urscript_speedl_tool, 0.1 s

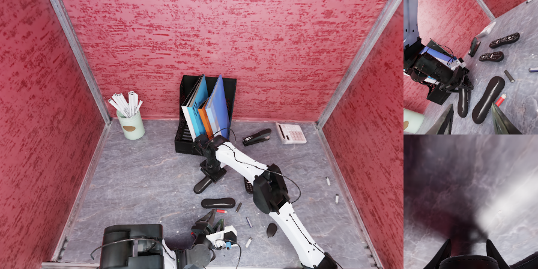R 59 891 499, 0 100 1, 67 1 -74, 44. L 64 794 289, 46 12 88, 57 71 -40, 50. Camera 910, 1 76 65, 100 -1 0

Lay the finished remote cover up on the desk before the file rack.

speedl(in_tool([0.001, 0.001, -0.040, 0.07, 0.01, 0.00]), a=5) # right
rq_move(86) # right
speedl(in_tool([0.000, 0.000, 0.000, 0.01, 0.01, 1.55]), a=5) # left
rq_move(125) # left
